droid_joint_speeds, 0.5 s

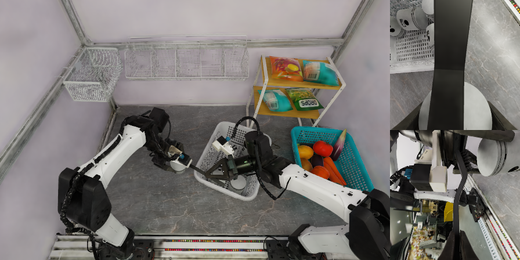R joints 34 77 46 2 -65 51, 188 4 241, -19 96 -19, 26 -14 -96, 8. L joints -21 91 80 -69 28 99, 267 119 181, -4 -50 -87, -84 49 -24, 65. Camera -120 39 852, 63 2 -78, 1 -100 -2

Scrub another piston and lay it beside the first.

[-0.05, -0.01, -0.11, 0.01, 0.00, 0.01, 1.00, 0.00, 0.00, 0.01, 0.00, 0.00, -0.01, 0.46]
